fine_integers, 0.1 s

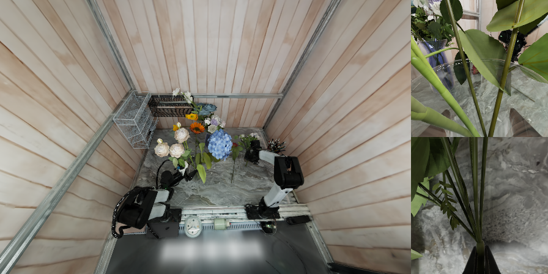R 382 -312 24, 37 -3 -93, -45 -88 -15, 8. L 250 126 165, 57 -82 0, -82 -57 0, 67. Camera -110 63 897, 64 -2 -77, -3 -100 1
38168,-31215,2393,-29295,7511,-5818,754,25037,12555,16522,16358,-8596,16423,6710

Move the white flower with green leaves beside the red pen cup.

39603,-31225,2172,-28940,7314,-6630,0,25059,12570,16530,16368,-8573,16427,2630
